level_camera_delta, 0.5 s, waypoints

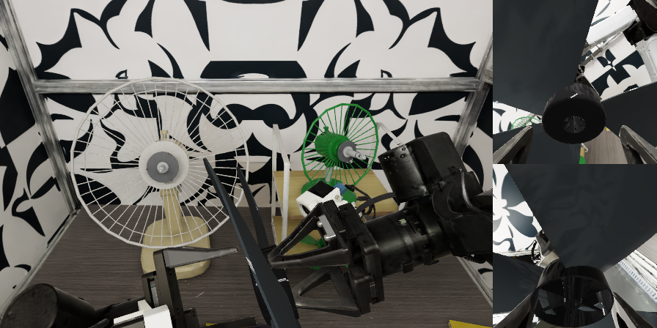R 48 291 237, -94 32 -13, 30 95 12, 77. L -8 306 224, 95 -29 10, 27 64 -72, 90. Camera 671, 0 52 85, 100 0 0

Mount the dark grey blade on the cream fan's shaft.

R500500500500500500488 L522495507500497499500
